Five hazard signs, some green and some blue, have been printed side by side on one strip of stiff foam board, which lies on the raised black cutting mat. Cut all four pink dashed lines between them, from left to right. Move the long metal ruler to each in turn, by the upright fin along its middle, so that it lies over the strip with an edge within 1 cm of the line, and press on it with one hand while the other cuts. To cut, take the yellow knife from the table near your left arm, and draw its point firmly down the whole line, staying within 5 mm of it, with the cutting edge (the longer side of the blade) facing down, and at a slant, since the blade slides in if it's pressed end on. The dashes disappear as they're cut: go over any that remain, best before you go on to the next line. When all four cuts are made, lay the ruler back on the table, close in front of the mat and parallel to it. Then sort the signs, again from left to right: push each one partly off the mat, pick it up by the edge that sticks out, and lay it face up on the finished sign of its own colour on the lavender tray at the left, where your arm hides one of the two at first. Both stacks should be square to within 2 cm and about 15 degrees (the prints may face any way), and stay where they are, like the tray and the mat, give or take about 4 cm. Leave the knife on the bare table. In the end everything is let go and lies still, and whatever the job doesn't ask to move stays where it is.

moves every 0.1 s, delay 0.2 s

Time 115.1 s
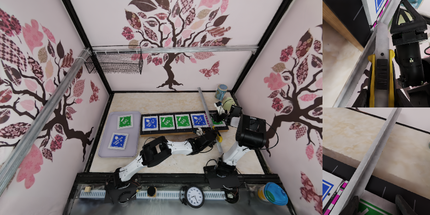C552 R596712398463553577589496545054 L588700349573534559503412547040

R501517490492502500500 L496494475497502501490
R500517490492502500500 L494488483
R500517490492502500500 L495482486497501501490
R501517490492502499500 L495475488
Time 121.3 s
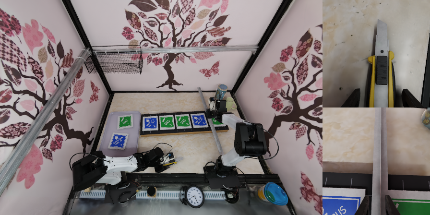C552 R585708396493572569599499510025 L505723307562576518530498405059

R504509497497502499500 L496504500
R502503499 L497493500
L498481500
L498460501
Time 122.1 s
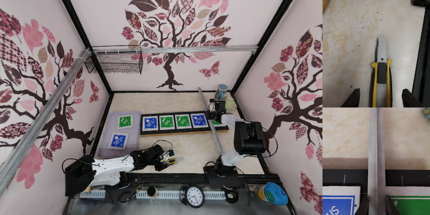C552 R586711395496574567600498508025 L506704311564573522532501405059

L440457531493508520489
L433462532491511522487
L433465527489515522492
L436464522488517521488
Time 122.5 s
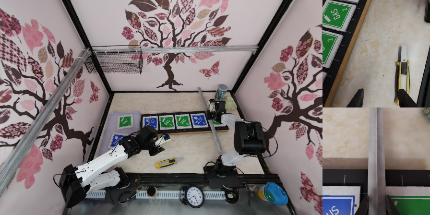C552 R586711395496574567600498508025 L490686331551582525536506407044

L438460520488518519492
L448465512488517515492
L457470504488515512500
L475485488489513508500
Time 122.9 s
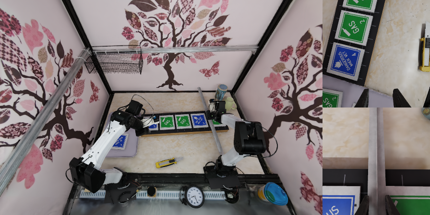C552 R586711394496574567600499508025 L471673346537591518528508404032

L487493480490509504500
L494498478492506502500
L496498483494503501500
L498497488496502500500
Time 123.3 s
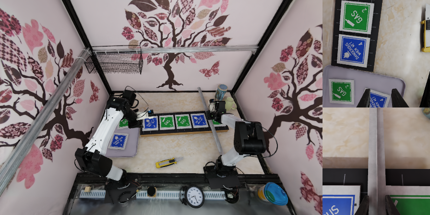C552 R586711394496574567600499508025 L467671345533594510520504402031

L498496490496501500500
L499496492
L499496495
L500498497
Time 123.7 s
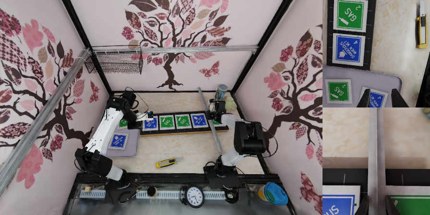C552 R586711394496574567600499508025 L466670343532594507518502402031

hold
hold
L502499501
hold
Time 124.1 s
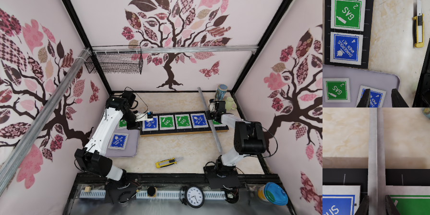C552 R586711394496574567600499508025 L466670342532594506518500402031

hold
hold
hold
R501499501501500500475
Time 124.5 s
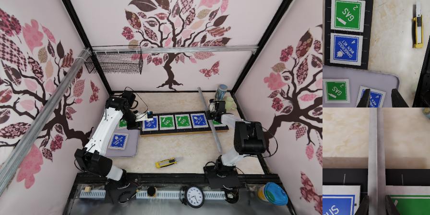C552 R586711394496574567600499508025 L466669342533594506518500402031

R500499501501500500475
R500499501501500500491
hold
hold
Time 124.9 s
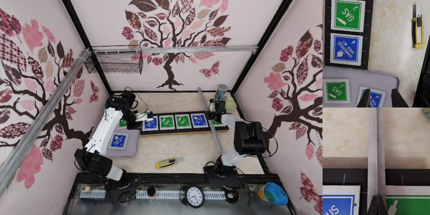C552 R586711394496574567600498508002 L466669342533594506518500402031

hold
R500493501
R501487501
R501476500
R501466501
R501456504
R501453505503500500498
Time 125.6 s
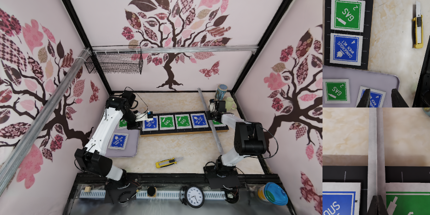C552 R586707393496575566600499508002 L466669342533594506518500402031

R500459503
R500467500
R482476495500491500498
R464482492500483500498
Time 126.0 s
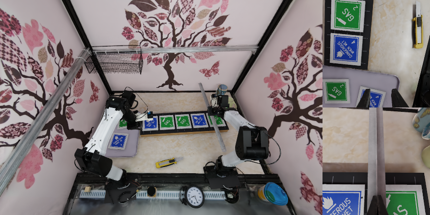C552 R586697395496574567600498508002 L466669342533594506518500402031

R446487487501473500498
R436490485502467501498
R437490479503465501498
R439492472503464501498
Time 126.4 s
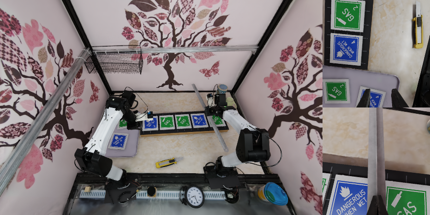C552 R572695390481575563595498531002 L466669342533594506518500402031

R442494466502463501498
R444498462501462501498
R449500460500461501498 L504503510501501496500
R452500458500461501498 L508506520501501492500
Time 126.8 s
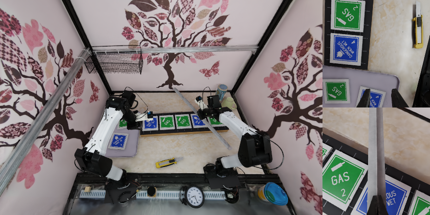C552 R557693383462574555581498559002 L466669342533594506518500402031

R457500455500460501498 L516510537502503485500
R461499452500460502498 L524511550504505479500
R468499449499460502498 L529513561506507475500
R473498448499460502498 L532513565507508473500
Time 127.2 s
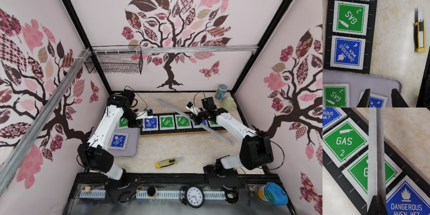C552 R544694372446575538554497584002 L468673350542591504519496402031

R480500447499460503498 L530517568508508475492
R486501446499460503498 L528521569508507476492
R491508451499465504498 L522532568508506482484
R494516454499468504498 L517540568507505486488
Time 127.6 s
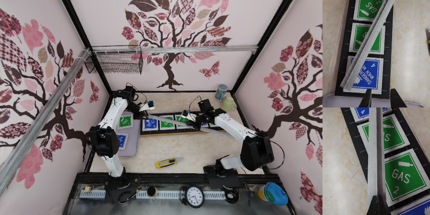C552 R539695360438576516521497598002 L475682371561579503514494401023

R495525465498478504498 L511545562507504491488
R495531474497485504498 L507546557506503494494
R494532484497491504498 L504541541505503496493
R493533492497494505498 L504535530505502497500
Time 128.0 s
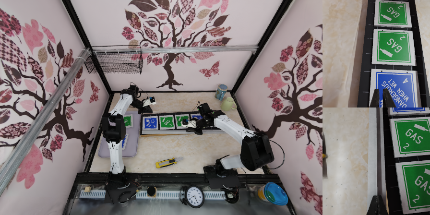C552 R539702351436577502499497600002 L479698391568573503511494401002

R492532495498496505498 L504525514504502497500
R492531496498496506498 L504518505504502497500
R492526496499497506498 L504514499503502497500
R492522496499497506498 L504516494502502498500
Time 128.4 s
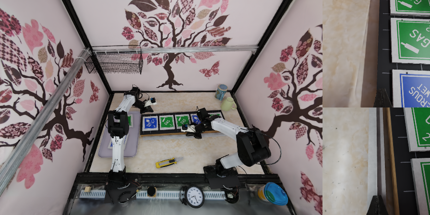C552 R540713350437577500497498600002 L479707398569572505511497401000

R493515495499497505498 L504511494502502498500
R493511495498497505498 L504506495503502498500
R493507493497497505498 L505498498504502498500
R494505491496497505498 L505494499504502498500
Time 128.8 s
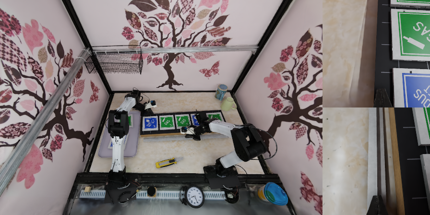C552 R539719351436577501496496600002 L479714396569572504511495401000

R495503489495497504498 L505491499504502498500
R495503489495497504498 L505491498504502498500
R496503488495497504498 L505491498503502498500
R496503488495497504498 L505491497503502498500
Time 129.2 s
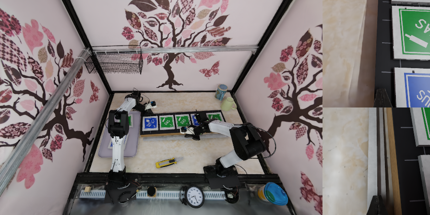C552 R539720352435576502496494600002 L479715397569572505511496401000

R497502489495498503498 L504491497503502498500
R497500492496499502498 L503492498503502499500
R498500495 L502493500
R499500496 L501497501
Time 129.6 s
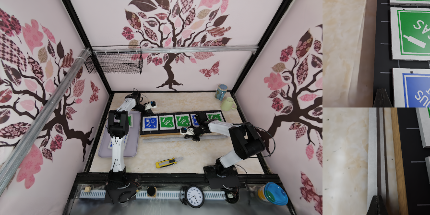C552 R538720350433574499494497600002 L479713396570571505510497401000

R501501498
hold
hold
hold
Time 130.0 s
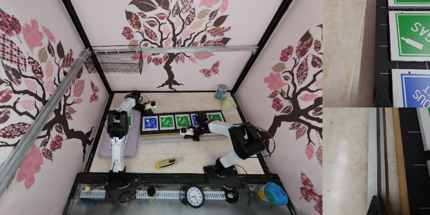C552 R537720350432574497494498600002 L479713396570571506509499400000

hold
hold
hold
R500502501
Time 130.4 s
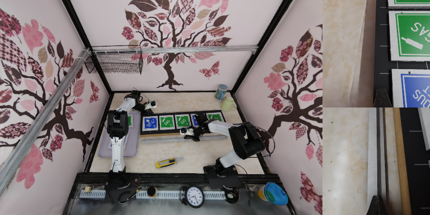C552 R537720349433574497494498600002 L479713396570571505509499400000

R500505501
R500507501
R500507501
R500505503
R499504505
R499503504502500500516
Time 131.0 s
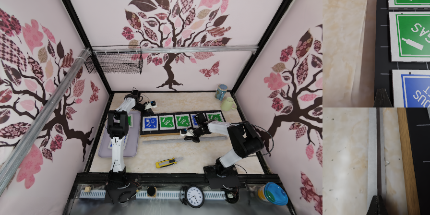C552 R538723348433574495494501600002 L479712396570571506509499400000

R500502503502500500516
R500502503502500500513
R501502502
R502502502
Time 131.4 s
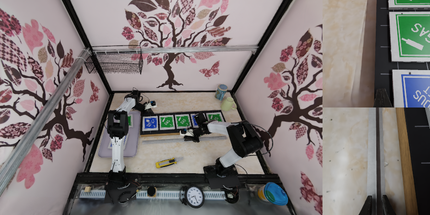C552 R537723349432573496494500600017 L479712396570571506509499400000

R502503501
R502498501 L500504500
R502494500 L500506500
R502485501 L500508500
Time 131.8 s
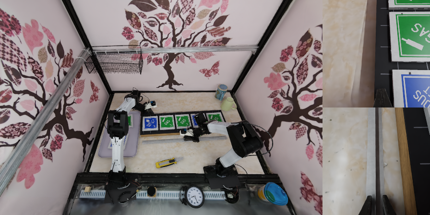C552 R537723349432573496494499600017 L479712396570571506509499400000

R501478501 L500510499
R501470503 L500512499
R500467504 L499513499
R501474503 L499514497
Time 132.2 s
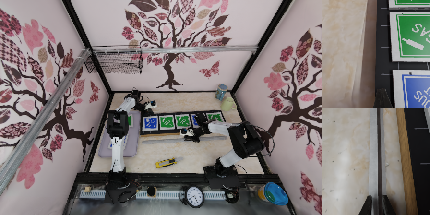C552 R537718349432573497494499600017 L479712397570571507509501400000

R502481501 L499516497
R502485501 L499516494497500500500
R502484502 L500515493497500500500
R501480505 L500515489497500500500
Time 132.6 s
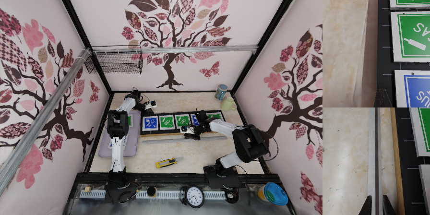C552 R537715349432573496494500600017 L479713397570571507509501400000

R501479506 L500512487
R501477507 L501508484
R501476507 L501506481
R501473509 L501506476497500501500
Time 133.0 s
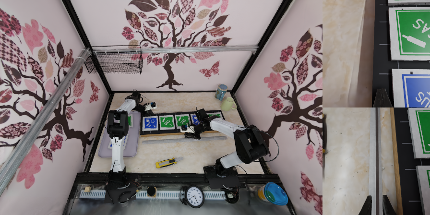C552 R537710350432573495493500600017 L479715395571570508509502400000

R501470511 L502506472496500501500
R502469512 L502506470495500501500
R502468512 L502506469495499501500
R502474516 L502507468495499501500
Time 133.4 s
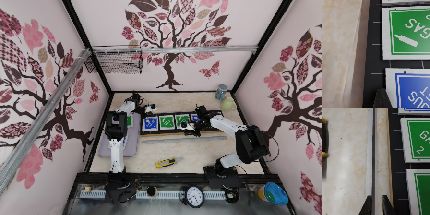C552 R536704353432573496493498600017 L480715391571570509508504400000

R501479519 L501507468495499502500
R501485523 L501506469495499502500
R501487524 L501506471495499502500
R500487527 L500506473495499502500
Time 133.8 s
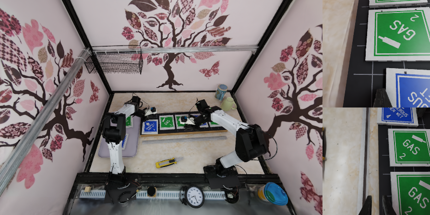C552 R535698359432573497493497600017 L480714384571570508508504400000

R498486528 L499506475495499502500
R496487529 L498504479495499502500
R496487529 L498504481495499502500
R492489529 L498500485495499502500
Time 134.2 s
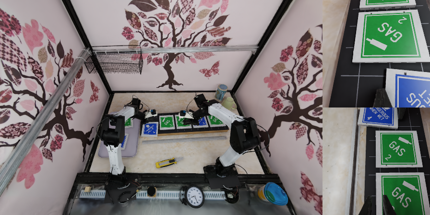C552 R534695369433574497493497600017 L481714379572569508508503400000

R489491529 L498498486495499502500
R484493529499500501500 L497486491495499502500
R480495529499500502500 L496474496496499502500
R474497527498501503493 L497471493502497511500
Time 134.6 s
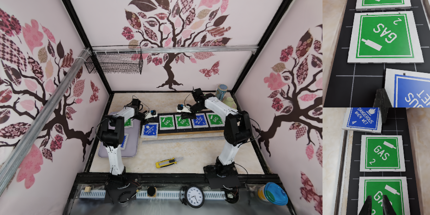C552 R530694381432574498493496600017 L481713377571570506508500400000

R468499525498501503493 L498472489508495521500
R463501524498501504493 L498474477514491537500
R460502526499501504500 L495478471518488549500
R461503526500501504500 L486484466525483555514
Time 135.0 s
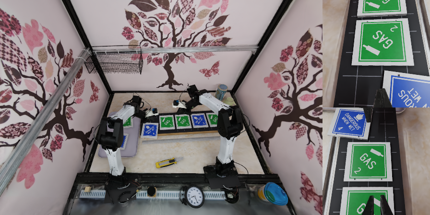C552 R522696387431572496493499600009 L483703374561579512508509401000

R462504526500502505500 L475489465531478556507
R463504526501502505500 L462502455542476542519
R463505526501502505500 L457506451553478528513
R472512525501502504493 L456508450560483513526
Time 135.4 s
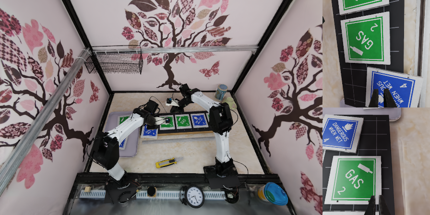C552 R511700395429570495493499600007 L486699358517591537501538407012

R481520522501501503493 L468497462566486502517
R490520513 L482497486557487494514
R494516507 L488501502545486490505
R495508503 L491501519531485488500
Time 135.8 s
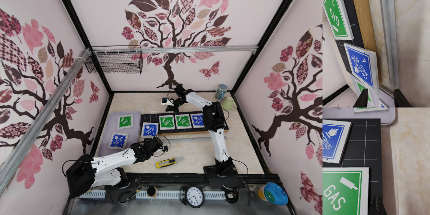C552 R504708400428569495493500600000 L476710334505565576488576436040

R496508499 L494502522521487488500
R497506497 L499497521515491489500
R496503497 L499495518512493491500
R495497499 L497493513510494493500
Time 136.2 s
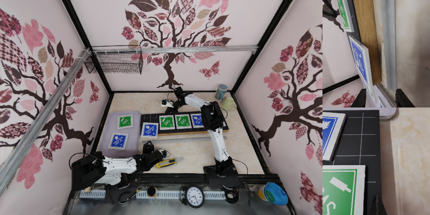C552 R504713399428569495493500600000 L474716339501548588497588452042

R495492501 L495493509508495495500
R495490502 L493493506506495497500
R496490501 L491495505505495499500
R496490500 L489496504505495499500
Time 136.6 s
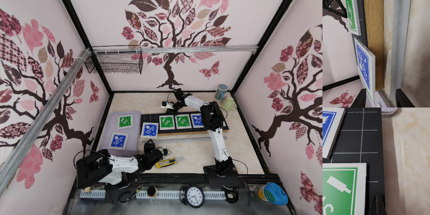C552 R504714399427569496493500600000 L476715340503545589501589455042

R497490500 L489496504505495500500
R497491500 L491497503504496500500
R498491500 L495497503503497500500
R499491501 L497498502
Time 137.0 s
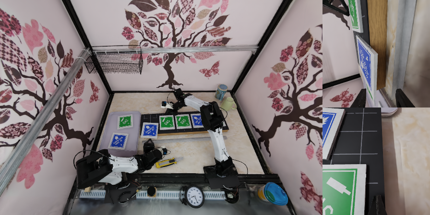C552 R503714399427569496494500600000 L474714341500543590502590457042

R499492501
R500495501
R500498500
hold
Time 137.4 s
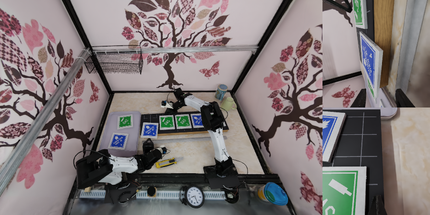C552 R503712399427568497494498600000 L473714342499541591504591459042

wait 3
L500502504500502500500
L499502508500503500500
L499502515499506499500
L504500520499509498500
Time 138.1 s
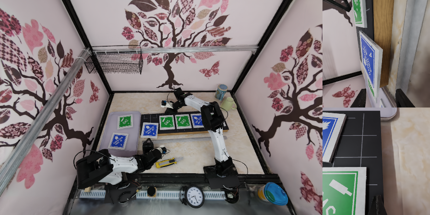C552 R503712399427568497494498600000 L471714343498541591502591459042

L508500523500510498500
L514500522501510498500
L517500521501509497500
L517498521501508496500
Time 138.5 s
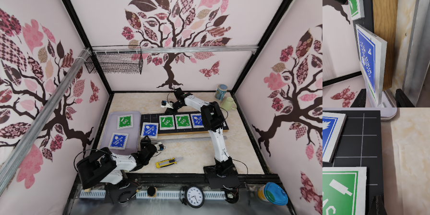C552 R503712399427568497494498600000 L468716349499543590500590457042

L517495519502506495500
L518492518503506494500
L518491513503505494500
L515490509503504495500
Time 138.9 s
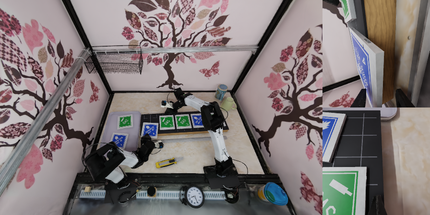C552 R503712399427568497494498600000 L469719354501544590498590456042

L514491506502504496500
L512492505502503496500
L511485505501503496495
L511479506501503496495
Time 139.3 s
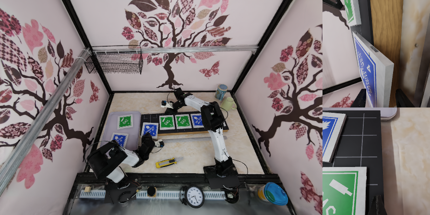C552 R503712399427568497494498600000 L470718355502543590498590457042

L509472507501502496486
L506472507500502498489
L504476506499502500483
L503479505498502502489
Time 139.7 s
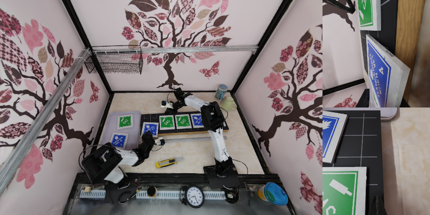C552 R503712399427568497494498600000 L472709358505539592502592460025

L503487502497502502478
L502494500497502502483
L502499499498502501495
L502499499498502500495
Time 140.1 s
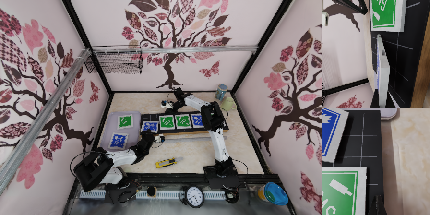C552 R503712399427568497494498600000 L472705359505540591501592460006

L503497500499501499495
L503489500
L503481500
L503467499
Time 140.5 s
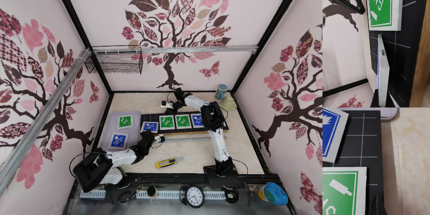C552 R503712399427568497494498600000 L472705359505542591499591458005

L502459499
L487461497500493500495
L472468493498485501495
L455488489496470502495
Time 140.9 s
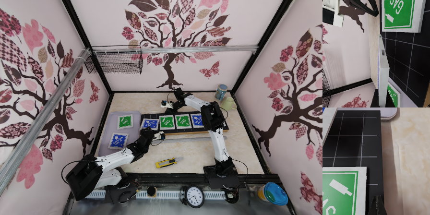C552 R503712399427568497494498600000 L473692359506539592503592461005

L444501486496457502495
L436509485497447502495
L431512483499443503495
L428508480501441503495
